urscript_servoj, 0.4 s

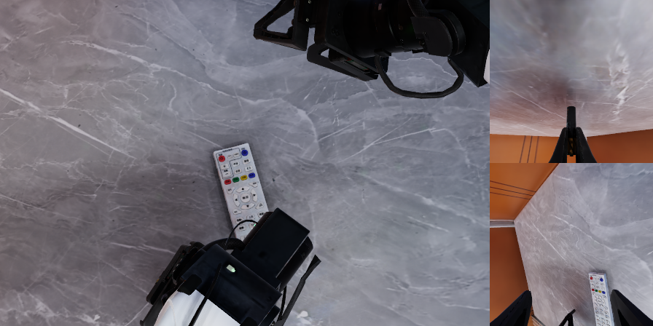R joints 7 105 85 -35 -32 41, 450 -157 182, 42 59 -69, -21 -68 -70, 75. L joints -56 117 81 -60 -30 82, 266 56 45, 38 34 -86, -65 76 2, 9. Camera 150 -3 768, 30 -10 -95, -32 -95 0
servoj([0.1276, 1.8282, 1.4873, -0.6124, -0.5515, 0.7089]) # right
rq_move(49) # right
servoj([-0.9761, 2.0432, 1.4218, -1.0463, -0.5180, 1.4290]) # left
rq_move(229) # left

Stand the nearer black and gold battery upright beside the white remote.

rq_move(47) # right
servoj([-0.9755, 2.0576, 1.4152, -1.0112, -0.5154, 1.4269]) # left
rq_move(255) # left
